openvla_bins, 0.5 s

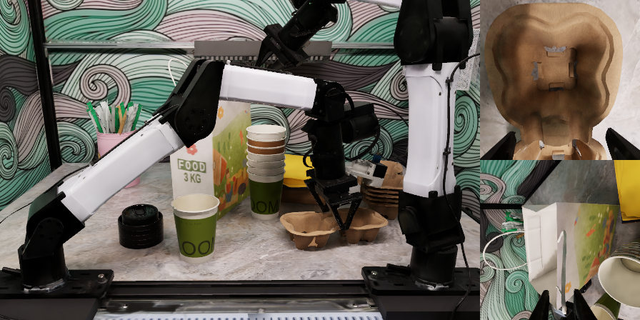R 50 -197 932, -59 56 59, 65 76 -7, 25. L 189 110 844, 16 93 32, 23 28 -93, 87. Camera 403, 0 -96 -28

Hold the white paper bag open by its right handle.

128 128 128 128 128 128 65 128 129 129 128 128 128 235
